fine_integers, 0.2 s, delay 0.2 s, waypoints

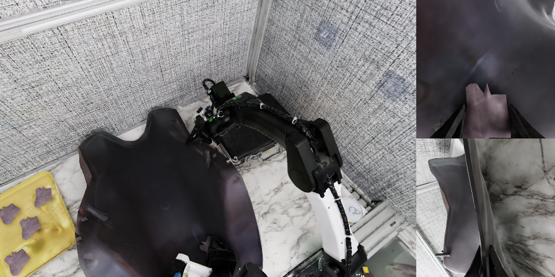R 515 -142 111, 18 80 -57, -39 -47 -79, 8. L 208 -42 75, 72 -21 -66, 46 -57 69, 50. Camera 152 -2 752, 46 -27 -85, -51 -86 -1
51539,-14170,11057,-21089,5464,311,761,20767,-4247,7538,22300,10169,8395,5013

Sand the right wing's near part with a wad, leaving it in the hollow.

51544,-14187,11043,-21095,5473,309,124,20748,-1090,4584,23665,11229,8192,1104
